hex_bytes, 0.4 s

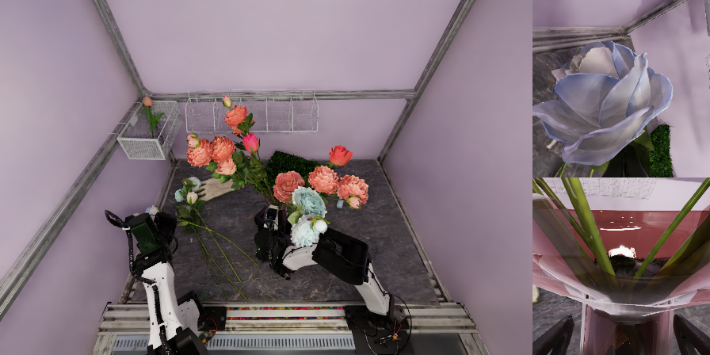R 34 748 462, 26 1 97, 97 -1 -26, 93. L -353 688 402, -16 49 86, 35 -78 51, 1. Camera 878, -1 76 65, 100 1 0

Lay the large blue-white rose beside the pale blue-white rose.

83E82862F8735DD7DD0006DD6408FAA0968B7EEFFF
